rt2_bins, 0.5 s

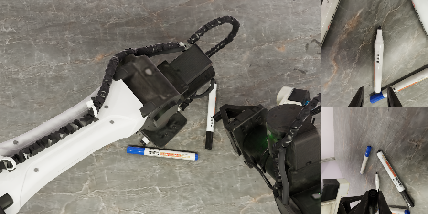R 314 -109 86, 58 47 -66, -48 -46 -75, 13. L 289 20 50, 1 -2 -100, -61 -79 1, 33. Camera 163 -5 751, 22 2 -98, 11 -99 0

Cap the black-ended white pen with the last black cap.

0 121 120 132 135 121 125 255 129 125 126 128 128 128 164
